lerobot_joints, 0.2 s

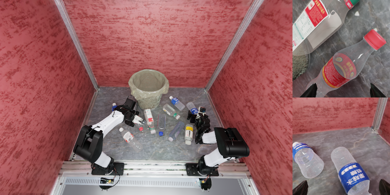R joints -1 91 16 62 5 4, 377 -331 108, 96 -12 -24, -13 -99 -3, 91. L joints -23 88 59 -37 8 90, 312 141 102, 31 -29 -91, -84 36 -40, 65. Camera -126 68 903, 63 -1 -77, 1 -100 1
{"right_j1.pos": -1.3, "right_j2.pos": 91.1, "right_j3.pos": 15.7, "right_j4.pos": 61.8, "right_j5.pos": 5.0, "right_j6.pos": 4.5, "right_grip.pos": 100, "left_j1.pos": -23.1, "left_j2.pos": 88.0, "left_j3.pos": 59.2, "left_j4.pos": -37.0, "left_j5.pos": 8.3, "left_j6.pos": 89.5, "left_grip.pos": 71}

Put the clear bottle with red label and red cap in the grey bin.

{"right_j1.pos": -1.3, "right_j2.pos": 91.1, "right_j3.pos": 15.7, "right_j4.pos": 61.8, "right_j5.pos": 5.0, "right_j6.pos": 4.5, "right_grip.pos": 100, "left_j1.pos": -27.9, "left_j2.pos": 91.9, "left_j3.pos": 65.4, "left_j4.pos": -47.6, "left_j5.pos": 3.3, "left_j6.pos": 97.9, "left_grip.pos": 71}
